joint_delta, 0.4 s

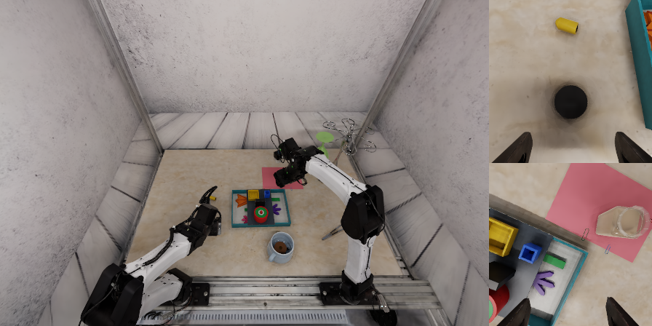R joints 27 113 104 -63 2 0, 407 -105 157, 30 11 -95, 44 -90 4, 69. L joints -27 61 25 -19 -16 -21, 255 227 63, 62 0 -79, -1 -100 0, 72. Camera -144 76 886, 67 0 -74, 0 -100 0

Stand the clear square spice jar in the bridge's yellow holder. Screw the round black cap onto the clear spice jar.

R447470388700504520499 L500500500500500500501
